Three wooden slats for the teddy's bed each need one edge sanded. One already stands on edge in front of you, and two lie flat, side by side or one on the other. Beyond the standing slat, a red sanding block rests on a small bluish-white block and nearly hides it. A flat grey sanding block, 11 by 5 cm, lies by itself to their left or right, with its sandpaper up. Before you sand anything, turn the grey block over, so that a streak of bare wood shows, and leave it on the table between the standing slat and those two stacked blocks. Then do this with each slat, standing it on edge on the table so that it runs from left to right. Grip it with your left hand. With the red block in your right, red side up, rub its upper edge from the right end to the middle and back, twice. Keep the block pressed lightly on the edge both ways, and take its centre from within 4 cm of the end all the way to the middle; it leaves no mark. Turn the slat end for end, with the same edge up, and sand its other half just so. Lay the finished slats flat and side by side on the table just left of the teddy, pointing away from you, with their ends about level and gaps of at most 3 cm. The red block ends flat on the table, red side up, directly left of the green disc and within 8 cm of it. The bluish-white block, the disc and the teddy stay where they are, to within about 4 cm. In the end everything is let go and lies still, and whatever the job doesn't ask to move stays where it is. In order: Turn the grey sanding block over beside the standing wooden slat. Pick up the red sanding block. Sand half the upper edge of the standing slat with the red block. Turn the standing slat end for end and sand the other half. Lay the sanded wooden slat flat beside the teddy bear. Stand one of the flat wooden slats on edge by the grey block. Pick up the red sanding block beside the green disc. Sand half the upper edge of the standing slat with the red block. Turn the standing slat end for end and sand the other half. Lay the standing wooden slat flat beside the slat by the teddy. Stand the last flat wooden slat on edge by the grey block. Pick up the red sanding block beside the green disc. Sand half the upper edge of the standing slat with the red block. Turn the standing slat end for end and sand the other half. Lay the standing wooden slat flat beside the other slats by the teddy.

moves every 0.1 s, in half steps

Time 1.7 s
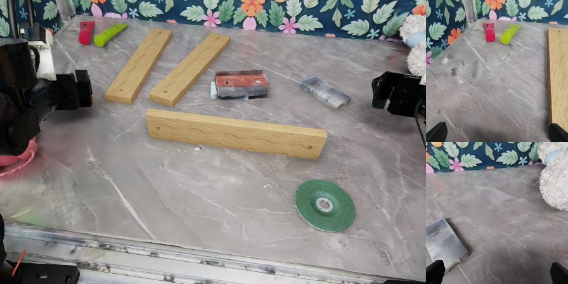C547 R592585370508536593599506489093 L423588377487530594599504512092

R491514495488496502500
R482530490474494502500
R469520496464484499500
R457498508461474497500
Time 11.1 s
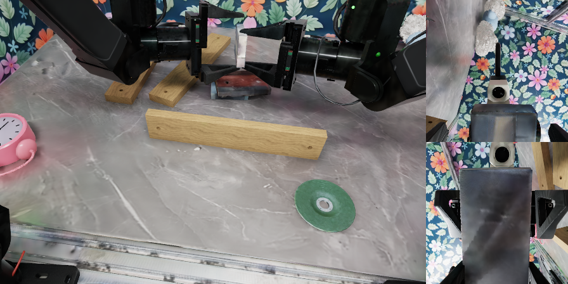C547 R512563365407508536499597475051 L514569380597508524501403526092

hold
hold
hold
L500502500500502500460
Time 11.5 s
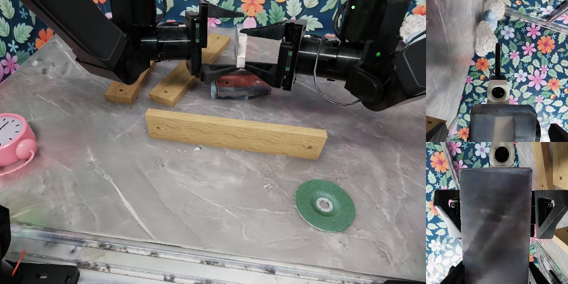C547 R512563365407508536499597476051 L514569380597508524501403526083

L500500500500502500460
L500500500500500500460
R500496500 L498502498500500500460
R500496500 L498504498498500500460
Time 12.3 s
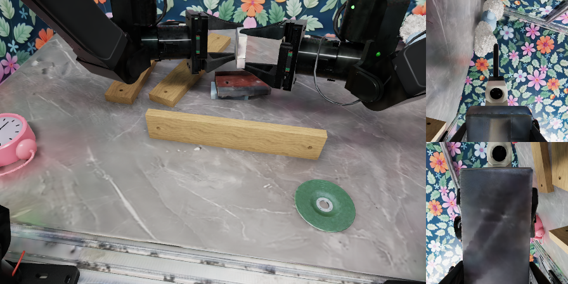C547 R512563365407508536499597476064 L514569380597507524501403525051

R500496500500500502524 L498504498
L498504498
R500508500 L498504498
R500508500
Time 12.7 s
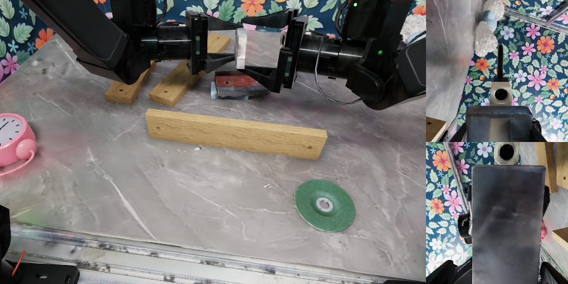C547 R512562365407507537498597477076 L514569380597507524501403526051

R500508500
R510510486496494499513
R522512473494488499513
R557516460493486495507 L501510492494504503490
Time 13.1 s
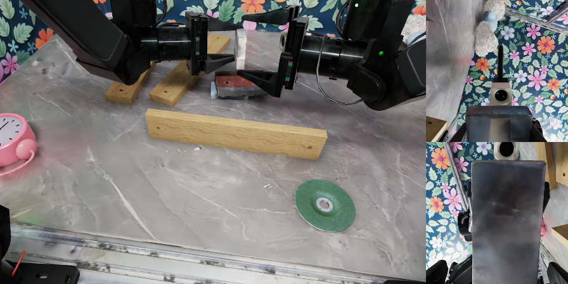C547 R513562363406507534499597476088 L514570380597508524501404526051

R585518447493484493500 L502522486489510508490
R600526453498480488506 L503536477490520516490
R595540460504472483506 L504544473495530523490
R577544475521464477500 L506532473518540530490
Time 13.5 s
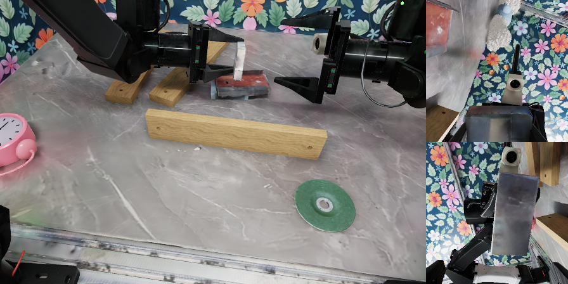C547 R529564361406512531505598479092 L515575377597516515511405530051

R565538487537458475500 L505518477539550533490
R556522496555454472500 L500516472554558539490
R554530494558452469500 L495522462559564546490
R554542482554446468500 L491534451562570550490
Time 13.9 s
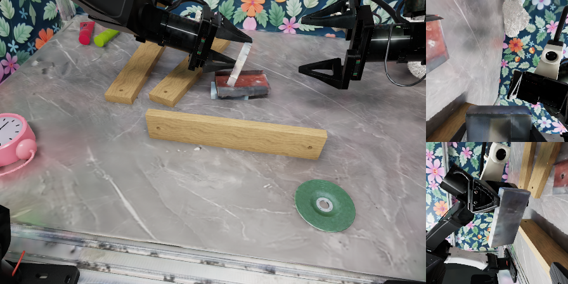C547 R538563366404519520522597510092 L517574378595532500532405498051

R559546473555442464500 L487546439560576554490
R568542480569436462500 L488548441567582557490
R577532487583428460500 L490542441571586559490
R586530494595424456500 L490534441573588558490
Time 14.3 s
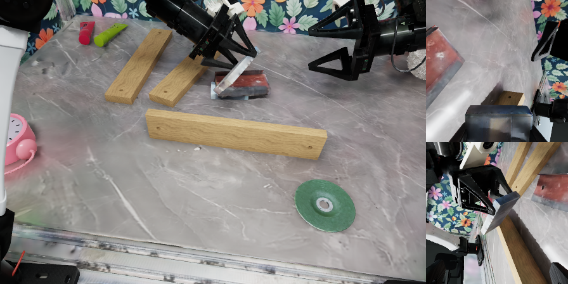C547 R544566370405530511532587539092 L518578377581557486545424453051

R592530497602418453500 L484532444571586557490
R597532498604414451500 L479530451567580557490
R596534496602412449500 L479530463565576557490
R594534495598414450500 L486524472564572555490
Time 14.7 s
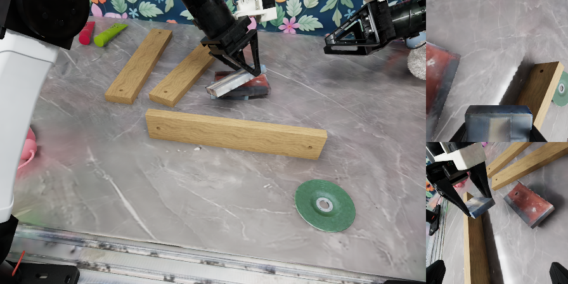C547 R555569377412547506532550580092 L520581372558580486534460415051

R590534491590418453500 L493520479566570553490
R574532483571428460500 L499520482561566546490
R557530478552440468500 L506522487556560538490
R539528474529456480500 L501540492542548528490
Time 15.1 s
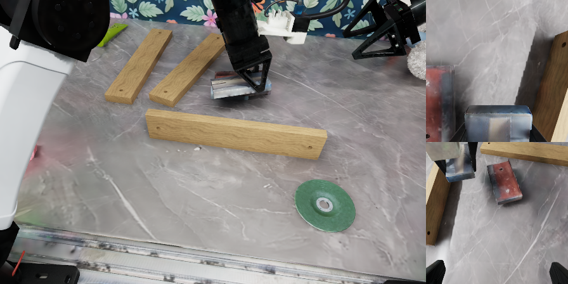C547 R567570381424565507510501600092 L524585369538592497508493401051

R525526474514468488500 L497558490529536522490
R514524472499482496500 L486576490517522518490
R506520471488490502500 L485572494510512511490
R502518471482496505500 L492556499507508505490
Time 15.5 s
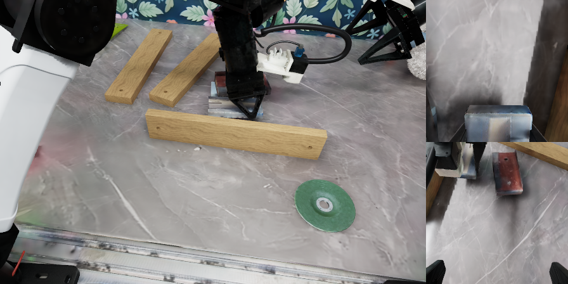C547 R569571381427569506498489599092 L522599366528596499498499400051

R502518471480498505500 L496544499504506501490
R500516472479500505500 L500526498
R500516472477500505500 L497518494
R500514474479502505500 L495508495
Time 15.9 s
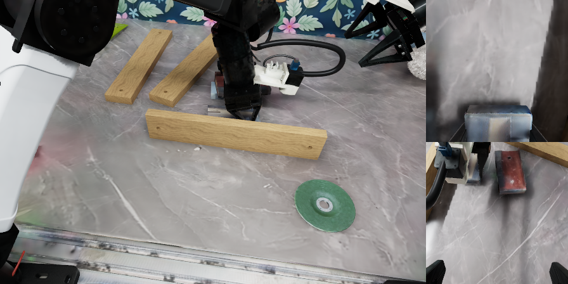C547 R569573380427568504498492600092 L522604366529596500497501400051

R499508478482502505500 L497502494
R497500482488500504500 L497498494
R496496486492500503500 L495498493497504505490
R497498492 L493498491497504505490
